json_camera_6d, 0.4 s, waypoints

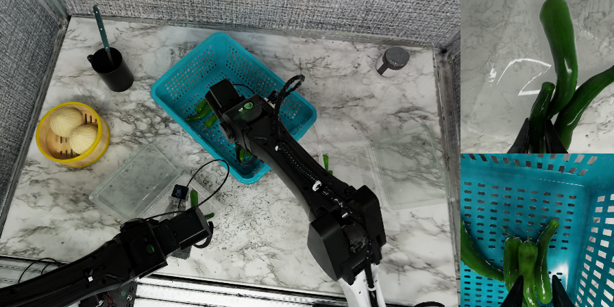R 60 -38 755, 19 5 98, 80 57 -19, 28. L -127 192 714, 5 11 99, 97 21 -8, 15. Camera 756, 0 -29 -96
{"right": {"position": [0.060, -0.038, 0.755], "rotation": [0.574, -0.816, -0.066, 0.797, 0.575, -0.187], "gripper": 0.028}, "left": {"position": [-0.127, 0.192, 0.714], "rotation": [0.221, -0.970, 0.097, 0.974, 0.215, -0.076], "gripper": 0.015}}

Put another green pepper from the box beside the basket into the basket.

{"right": {"position": [0.070, -0.042, 0.659], "rotation": [0.274, -0.960, -0.066, 0.962, 0.272, 0.040], "gripper": 0.029}, "left": {"position": [-0.133, 0.181, 0.671], "rotation": [0.195, -0.980, -0.046, 0.952, 0.201, -0.232], "gripper": 0.013}}
